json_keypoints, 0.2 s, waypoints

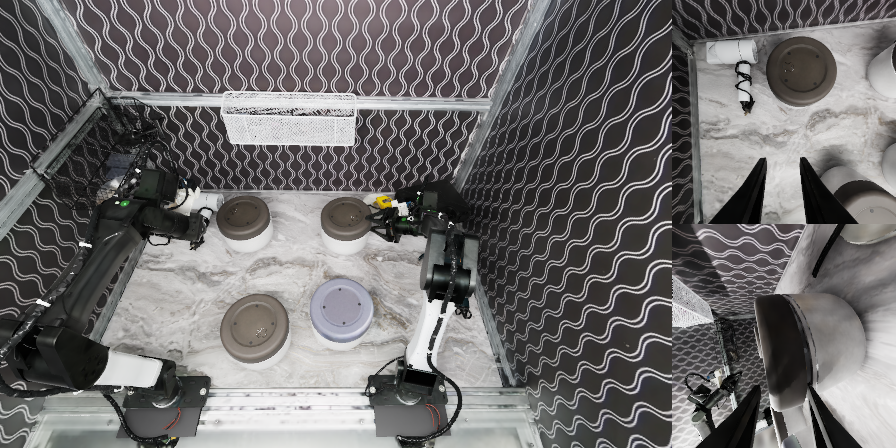R 458 -239 123, 37 85 -39, -18 -34 -92, 47. L 340 250 243, 51 -8 -86, -13 -99 1, 34. Camera -153 -94 885, 62 -3 -78, -1 -100 3
{"right": {"points": [414.3, -340.9, 169.3, 464.4, -227.9, 153.7, 452.3, -250.9, 92.0]}, "left": {"points": [279.5, 259.5, 345.5, 336.9, 223.7, 242.8, 344.1, 276.9, 242.3]}}

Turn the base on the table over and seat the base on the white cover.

{"right": {"points": [414.4, -342.7, 165.9, 464.7, -230.2, 148.8, 453.1, -253.4, 88.4]}, "left": {"points": [279.6, 259.5, 345.5, 336.8, 223.4, 242.8, 344.1, 277.3, 242.3]}}
